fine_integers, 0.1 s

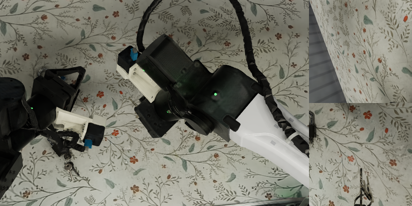R 252 -1 135, 4 44 -90, 60 -73 -33, 1. L 321 129 123, 61 -53 -59, -45 38 -81, 58. Camera 164 8 760, 16 -4 -99, -9 -100 3
25173,-79,13540,-25706,-8510,-2559,107,32087,12947,12267,-10515,22789,-11616,5767

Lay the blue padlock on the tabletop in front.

24964,-121,13754,-25601,-8503,-2538,0,32299,15487,9014,-11895,25273,-8412,5840
